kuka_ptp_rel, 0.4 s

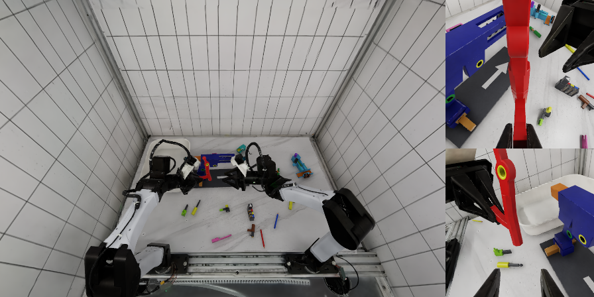R joints 35 93 51 24 -42 4, 299 44 208, 18 95 -25, 93 -25 -27, 36. L joints -4 66 50 -31 45 24, 284 160 215, 40 -75 -53, -80 -56 20, 9. Camera -120 61 893, 65 0 -76, 0 -100 0

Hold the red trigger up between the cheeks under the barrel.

R: PTP_REL {A1 -1.25, A2 10.10, A3 1.85, A4 14.83, A5 -6.81, A6 -1.35}
R: GRIP(36.8)
L: PTP_REL {A1 -0.31, A2 0.03, A3 0.04, A4 0.02, A5 -0.07, A6 -0.39}
L: GRIP(0.0)
